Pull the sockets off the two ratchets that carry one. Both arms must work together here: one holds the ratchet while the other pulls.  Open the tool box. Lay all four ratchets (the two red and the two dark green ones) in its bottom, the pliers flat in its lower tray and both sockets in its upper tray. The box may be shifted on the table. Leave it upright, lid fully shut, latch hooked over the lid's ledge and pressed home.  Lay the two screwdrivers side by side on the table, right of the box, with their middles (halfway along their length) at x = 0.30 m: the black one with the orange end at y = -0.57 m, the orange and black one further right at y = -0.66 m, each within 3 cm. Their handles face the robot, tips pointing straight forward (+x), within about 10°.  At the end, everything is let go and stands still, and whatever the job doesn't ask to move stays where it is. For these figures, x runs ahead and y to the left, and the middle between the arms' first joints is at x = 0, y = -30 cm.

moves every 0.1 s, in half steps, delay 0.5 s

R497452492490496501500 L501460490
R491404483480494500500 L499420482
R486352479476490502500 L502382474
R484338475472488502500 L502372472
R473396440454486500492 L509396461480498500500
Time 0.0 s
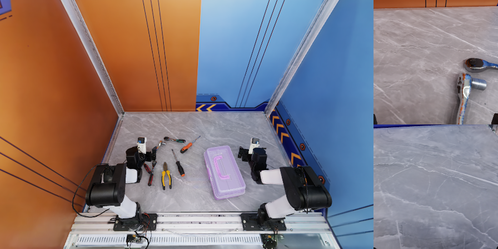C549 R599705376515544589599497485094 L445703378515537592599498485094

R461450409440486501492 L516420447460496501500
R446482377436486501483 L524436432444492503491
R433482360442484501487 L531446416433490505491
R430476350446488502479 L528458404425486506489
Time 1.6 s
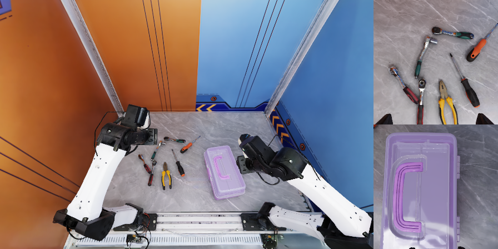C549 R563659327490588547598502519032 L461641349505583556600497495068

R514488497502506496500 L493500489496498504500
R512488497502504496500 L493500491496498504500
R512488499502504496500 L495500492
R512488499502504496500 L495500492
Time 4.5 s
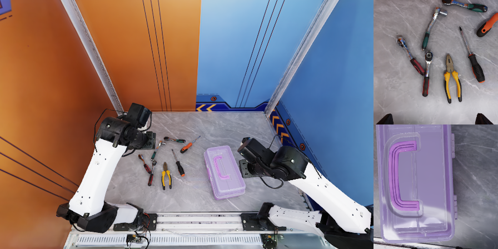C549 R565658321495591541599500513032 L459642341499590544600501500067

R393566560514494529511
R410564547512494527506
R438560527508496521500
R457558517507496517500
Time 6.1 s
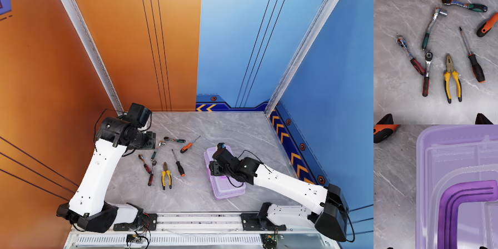C549 R541688338479583551598515516067 L459642341499590544600501500067

R491520493496496502490
R491518493498496502490
R491516493498496504490
R491516493498496502490
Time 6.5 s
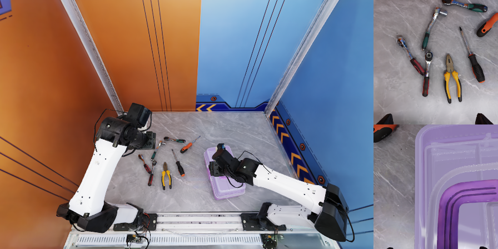C549 R541689338479583551598516516067 L459642341499590544600501500067

R493518493498496502490
R493518493498496502490
R493518493498496502490
R493518493498496502490
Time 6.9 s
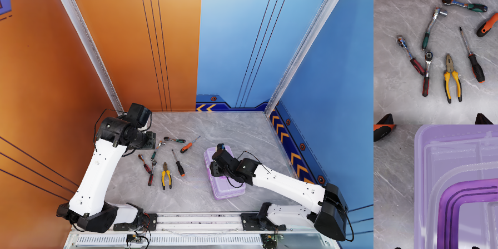C549 R541689338479583551598515515054 L459642341499590544600501500067

R493518493498496502490
R493518493498496502495
R495518494496496502495
R498512504496498502495
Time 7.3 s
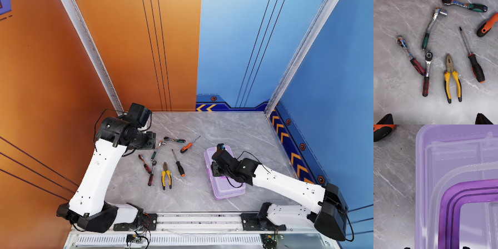C549 R541689338479583551598516516041 L459642341499590544600501500067

R501506514496500502505
R493506534496502502500
R487506557496506502500
R480506579498506502500
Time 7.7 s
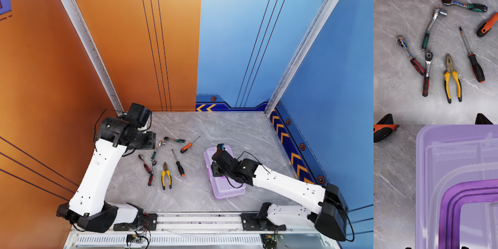C549 R541689338478583552598516516040 L459642341499590544600501500067

R500500500500500500500
R500500500
R507502485
R509502491
R507502491
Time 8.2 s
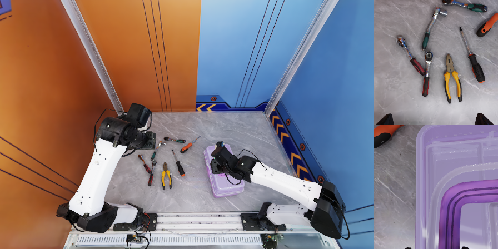C549 R540689341479583551598516514040 L459642341499590544600501500067

R507502491
R506498496
R504496502 L500502498
R501494514
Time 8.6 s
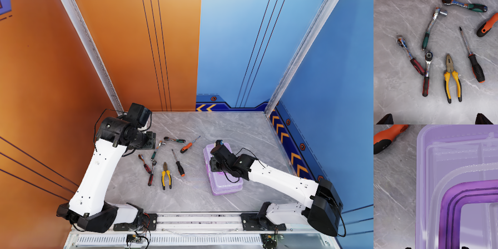C549 R539689343479583552598516513040 L459642341499590544600501500067

R496492524
R491492539
R488492553
R485492557 L528530506506520495500
R485492559 L559558515513538489500
R484492555 L587578521519556484500
R484492553 L605574537526566478500
R486494543 L615566547532570473500
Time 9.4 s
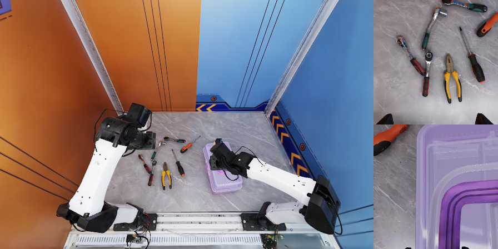C549 R539689346479584550598516513040 L459642341499590544600501500067

R489496537 L620560552534572471500
R492496527 L622558550537574469500
R492496523 L625552546539576467500
R492496519504498500519 L625550544539576467500
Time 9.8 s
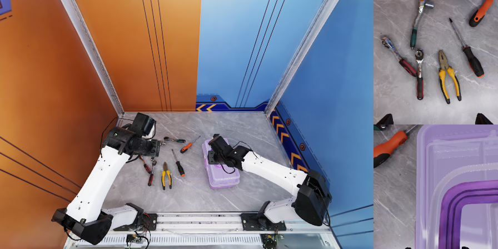C549 R537689353480585550598516512040 L464654340507590543599499485067

R492496519504498500519 L627548542541578465500
R497462518504498502512 L629550543539578467500
R503428510 L627554538539580467500
R543434483487498491495 L626552532539580465500
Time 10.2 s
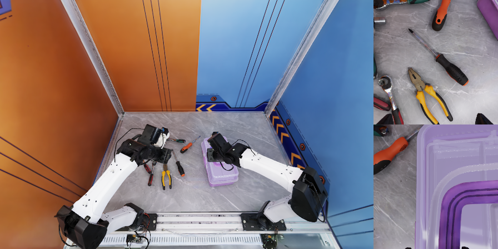C549 R537689355480584550598516513040 L478670344529585544589493455067

R584456455472496480495 L620552528541580463500
R620492425458496471490 L607558519539576463500
R630506408453494466490 L595566514539574465500
R607502414458492473490 L576554506535564467500
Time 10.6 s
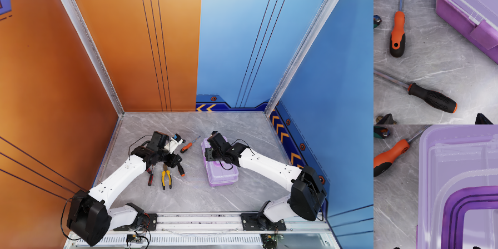C549 R536688357480584550598516513057 L492685349552577538569490428067

R589498423464490479490 L562540501533556469500
R555494446475490488490 L544506498526540474500
R529488464485492493490 L530486496520528478500
R510486477492494497490 L521476494515518483500
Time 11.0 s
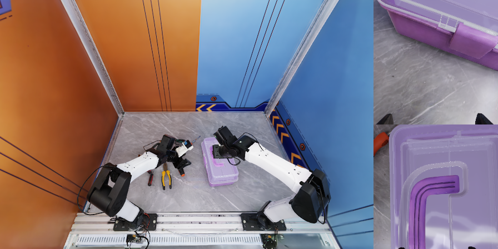C549 R548684353488591541599509509048 L506701353570567524540491409067

R505484484496494500490 L517480491509514487500
R503484488498496502490 L513486489505512488500
R503484490498496502490 L511488489503512488500
R501484490498496502490 L511488489503512490500
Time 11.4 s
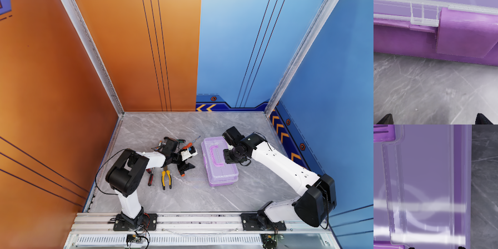C549 R560685345498597525599499510033 L513711355579560515520497402067

R501484490498496502492 L509488489503510490500
R501484490500496502494 L509490489503510490500
R501482492500496502495 L509490489503510490500
R503484492500498502495 L509490489503510490500
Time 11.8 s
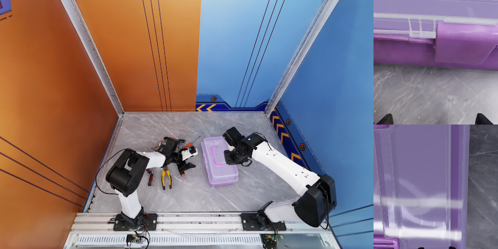C549 R561685343499597523599498511018 L514710355581557515518501402067

R503482492 L509490487501510490500
R503482492 L509490487501510490500
R503484492 L509490487501510492500
R503484492 L509492487501510492500
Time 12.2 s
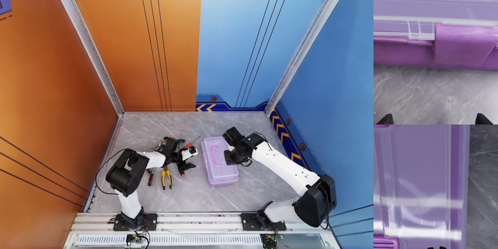C549 R561685343499597523599498511003 L514710355581557515517501401067

R501482492500498502505 L509490487501510492500
R501482492 L509492489501510492500
R503482492 L509492489501510492500
R503482492 L507490489501510492500
R503484492 L509492489501510492500
R503484492 L509492489501510492500
R503482492 L509490487501510492500
R503484492 L509492489501508492500
R503484492 L509492489501508492500
R503484492 L507492489501508492500
R508486479500496504500 L530492480501512488500
R513490467500494506500 L550494472501514486500
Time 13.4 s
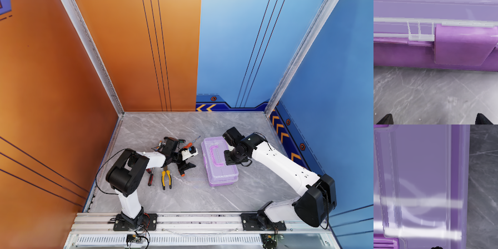C549 R561685343499597523599498511000 L514710355581557515517502401067

R511498469500494506500 L569496465501514484500
R510514473496496502500 L573500466499514486500
R505524484494496500500 L562498479499508488500
R503528490 L551496492499504490500
R500526494 L546488504501502490500
R500526496 L547482512503500490500
R498526496 L537480513505500490500
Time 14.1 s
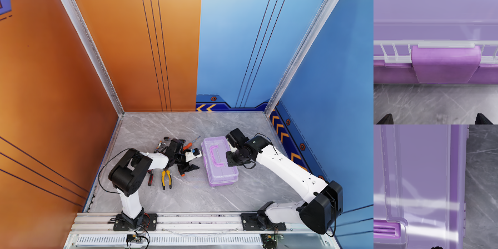C549 R562683341496597525599501513000 L521710352583554511511503401067

R500528496 L529480510505502490500
R498526496 L523478508505504490500
R498528496 L522478506505504488500
R500528496 L522478506507506489495
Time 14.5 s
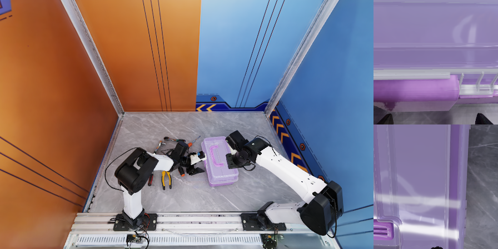C549 R563686340497597524599500513000 L527712349584554508509500400067

R500528496 L522478506507506489495
R500528496 L522478504507506489490
R500528496494498500500 L522476504507506489490
R500528496494498500500 L522476504507506489490
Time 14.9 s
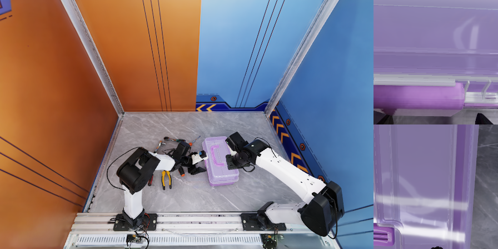C549 R562688340496597525599501513000 L529712350584554509511499401067

R500528496494498500500 L522476502505506488490
R500528496494498500500 L522476502505508488490
R500528496494498498500 L522476500505508488490
R500528496494498498500 L522476500505508488490
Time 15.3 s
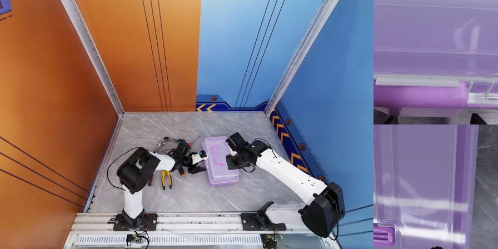C549 R562688340496597526599501513000 L529712350584554510512499401057

R500528496492498497500 L522476500505508488490
R500528496492498497500 L522476500505508488490
R500528496492498497500 L522476498505508488490
R500528496492498497500 L522476500505508488490
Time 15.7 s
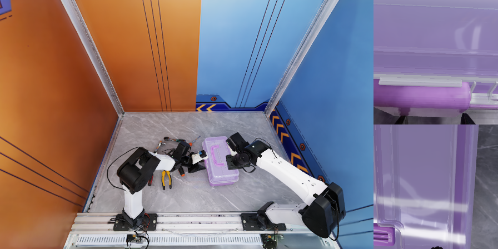C549 R562688340495596526599501513000 L529712350583554510513499401043

R500528494492498497500 L520476504507508489490
R500528494492498497500 L520474506507508489490
R501528492492498497500 L519474508507506489492
R501528492490498497500 L519474510509506489493
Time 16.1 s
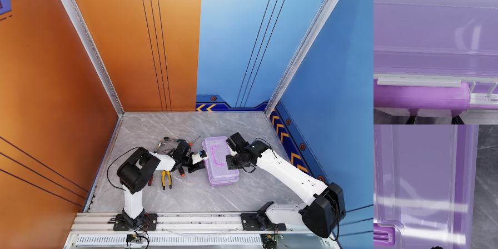C549 R562688340495596526599501513000 L529712350583554510512499401027

R501528490490498497500 L517474511509504489495
R503528490490498497500 L517474511509504489495
R503528488490498497500 L517474513509504489500
R503528488490498497500 L517474513509504489500
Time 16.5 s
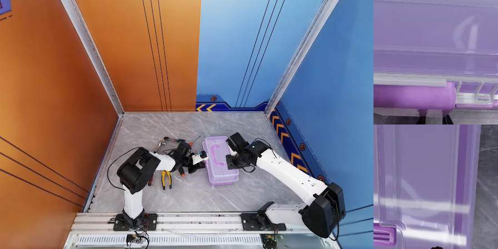C549 R562688340495596527599501513000 L530712349583554508511498401012

R503528488490498497500 L517474513509504489500
R503528488490498497500 L517474513509504489500
R503528488490498497500 L511474513508504503505
R503528488490498497500 L505476510507504517500
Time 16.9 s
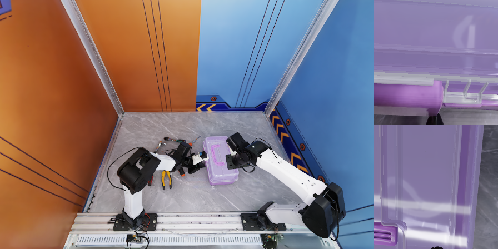C549 R562688341495596528599502513000 L530712348584554507511497401000

R503528488490498497500 L497476510506504531500
R503528486488498497500 L487476507505504537500
R503528484488498497500 L480478500505502541500
R505528484488498497500 L474476500505502541500
R505528484488498495500 L474470498506500525500
R505528484488498495500 L476466498505500510500
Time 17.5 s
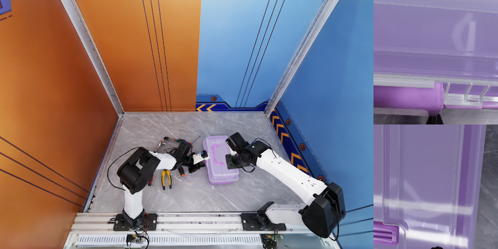C549 R562688341495596528599502513000 L530712349581559507510497401000

R505528484488498495500 L478472494505500490500
R505528484488498495500 L483478493502502476500
R505528484488498495500 L485488489501502462500
R505528484488498495500 L493490485500504452500
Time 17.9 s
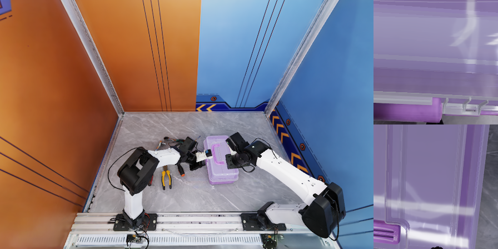C549 R562688341495596529599502513000 L530711350570571505509499400000

R505528484488498497500 L505482486503506444500
R505528484488498497500 L513470491505506438500
R505528484488498497500 L514468495507506440500
R505528484488498495500 L513478493505508444500
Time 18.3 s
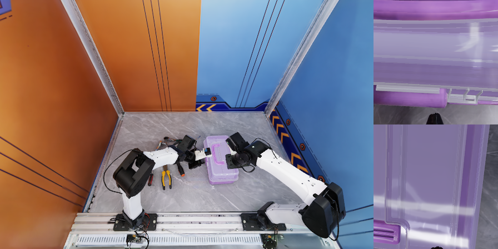C549 R562688341494596529599502513000 L527707351571569509510503401000

R505528484488498495500 L509486491502508454500
R505528484488498495500 L507486489501508462500
R505528484488498495500 L505484488502506472500
R505528484488498495500 L503488488502506478500
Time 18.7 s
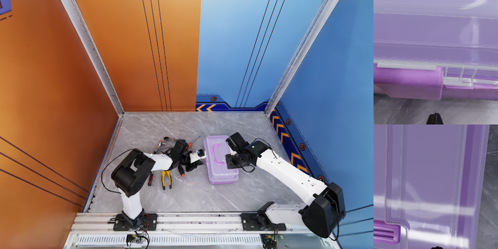C549 R562688341494596529599502513000 L527708350585551511511502401000

R505528484488498495500 L499496488499504486500
R505528484488498495500 L495504486496504494500
R505528484488498497500 L493508483494504498540
R505528484488500497500 L491510483492504499540
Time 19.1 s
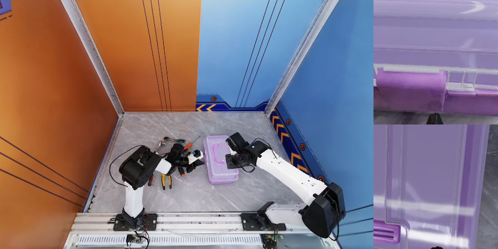C549 R562688341494596529599502513000 L528708351594533511511502401000

R505528484488498497500 L491512483492504499540
R505528484488498495500 L491514481492504501525
R505528484488498495500 L491514483492504501516
R505528484488498495500 L489516483492504501500
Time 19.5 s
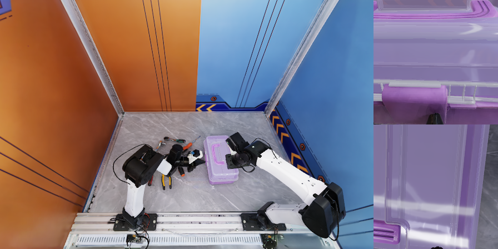C549 R562688341494596529599502513000 L530706352596525511511505401009

R505528484488498495500 L489516483492504501500
R505528484488498495500 L489516483492504501500
R505528484488498495500 L489516483492504501500
R505528484488498497500 L467508481492504497500
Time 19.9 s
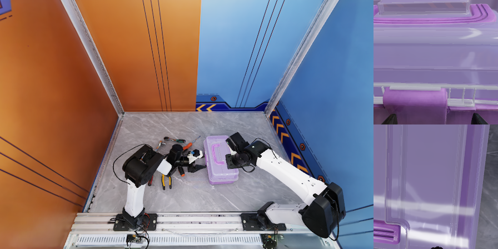C549 R562688341494596529599502513000 L530705352596525511510505401062

R505528484488498497500 L449500484492502495500
R505528484488498495500 L455496488496502496500
R505528484488498495500 L463480491
R505528484488498495500 L469468489504504494500
R505528484488498495500 L467466489504504496500
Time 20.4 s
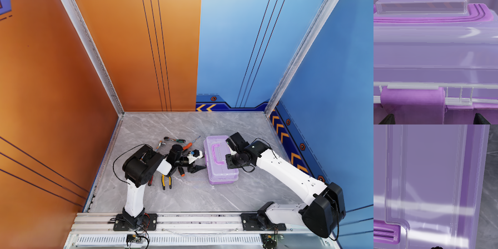C549 R562688341494596529599502513000 L529705351596524510510504401064

R505528484488498495500 L471472492506504498500
R505528484488498495500 L477482488504506502500
R505528484488498497500 L479492484500506506500
R505528484488498497500 L479496484499504510500
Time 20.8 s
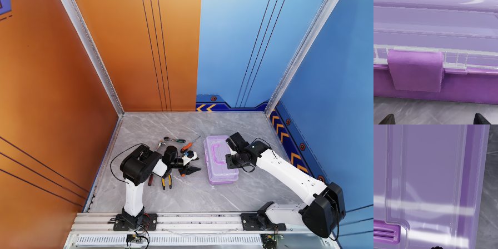C549 R562688341494596529599502513000 L522708350596525510511499401064

R505528484488498497500 L477498486497504510500
R505528484488498495500 L477498486497504512500
R505528484488498495500 L477502486497504510500
R505528484488498495500 L485500487497504508500
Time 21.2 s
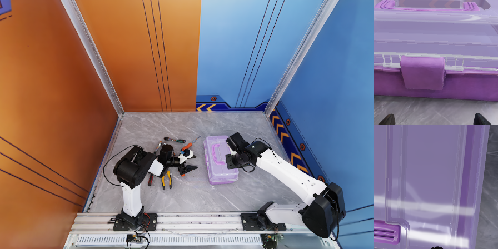C549 R562688341494596529599502513000 L518703351597523511511501401064

R505528484488498495500 L493498487498504504500
R505528484488498495500 L497498488
R505528484488498495500 L499494490
R505528484488498495500 L499494490
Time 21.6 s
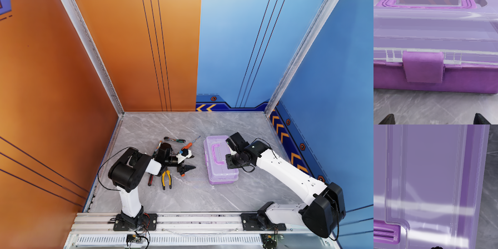C549 R562688341494596529599502513000 L515703350596526511511501401064

R505528484488498497500 L499494490
R505528484488500497500 L499494490
R505528484488498497500 L499494490
R505528484488498495500 L499494490
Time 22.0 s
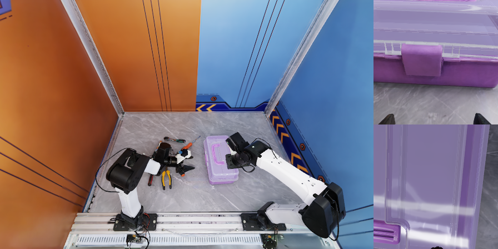C549 R562688341494596529599502513000 L514703350595529510511500401064

R505528484488498495500 L499494492
R505528484488498495500 L499494492
R505528484488498495500 L499494492
R505528484488498495500 L498494494
R505528484488498495500 L498494494
R505528484488498497500 L498494494
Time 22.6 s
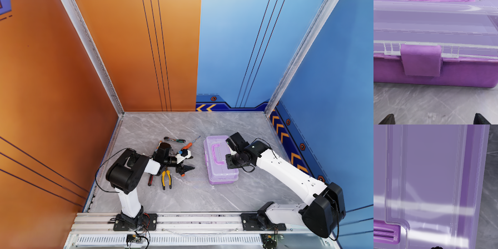C549 R562688341494596529599502513000 L514703349595529510510500401064

R505528484488498497500 L498494494
R505528484488498495500 L498494494
R505528484488498495500 L498496494
R505528484488498495500 L498498496
R505528484488498495500
R505528484488498495500
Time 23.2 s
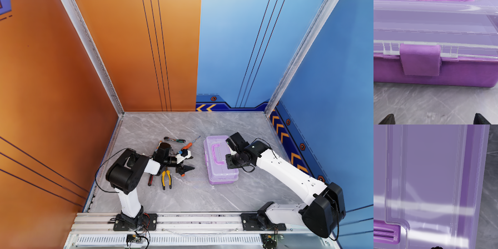C549 R562688341494596529599502513000 L513703349595529510510500400064

R505528484488498495500 L515510507501504514500
R505528484488498497500 L531518517500506526500
R505528484488498497500 L546522530501508536500
R505528484488498497500 L550532532500508544500
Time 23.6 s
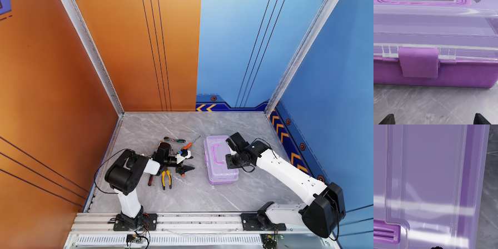C549 R562688341494596529599502513000 L513703349595529509509501400064

R505528484488498495500 L529546518495504538500
R505528484488498495500 L506556502489498531500
R505528484488498495500 L491554493488496521500
R505528484488498495500 L492540497493496515500
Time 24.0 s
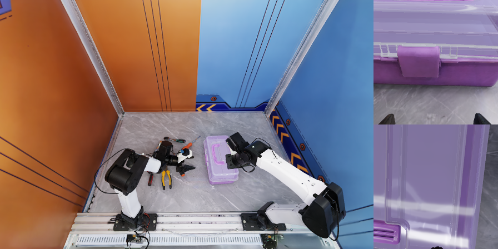C549 R562688341494596529599502513000 L516702351594533507506502400064

R505528484488498495500 L498530500495498510500
R505528484488498495500 L500526502497498510500
R505528484488498495500 L500524502497498508500
R505528484488498497500 L500524504497498508500
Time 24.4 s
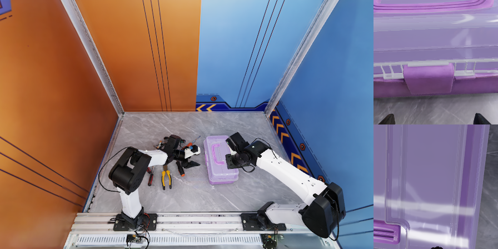C549 R562688341494596529599502513000 L521703354589545504502504400064

R505528484488500497500 L502522504498498506500
R505528484488498497500 L502522504498498506500
R505528484488498495500 L502520504498498506500
R505528484488498495500 L502520504498498506500
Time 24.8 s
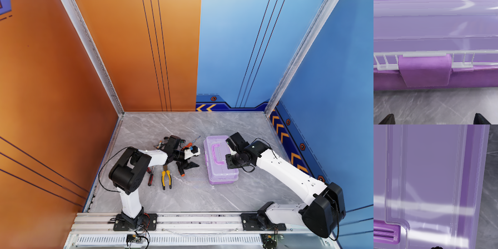C549 R562688341494596529599502513000 L520704353588547503502503400064

R505528484488498495500 L502520504498498506500
R505528484488498495500 L502520504498498506500
R505528484488498495500 L502520504498498506500
R505528484488498495500 L502516506500498506500
R505528484488498497500 L504508504
R505528484488498497500 L504500504
R505528484488498495500 L506498502
R505528484488498495500 L506496502
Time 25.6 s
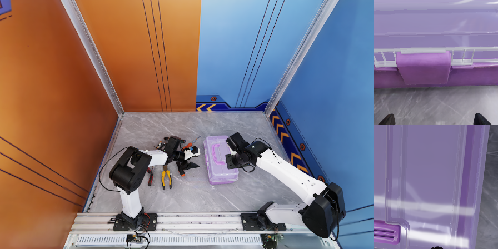C549 R562688341494596529599502513000 L520706353588548503502502400064

R505528484488498495500 L506496502
R505528484488498495500 L506496502
R505528484488498495500 L504496504
R505528484488498495500 L504496504
